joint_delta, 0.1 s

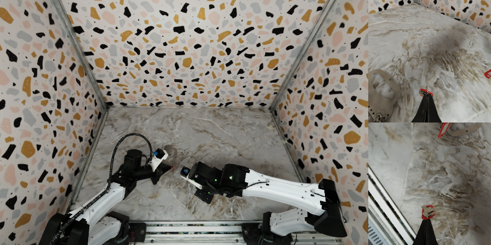R joints 69 81 68 -56 8 6, 134 -19 157, 26 27 -93, 86 -49 10, 2. L joints -17 62 22 4 43 14, 237 114 129, 38 -82 -42, -85 -49 18, 2. Camera -121 57 875, 64 -1 -76, 0 -100 2

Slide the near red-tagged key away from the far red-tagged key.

R524509511435555381498 L470588431851584455498
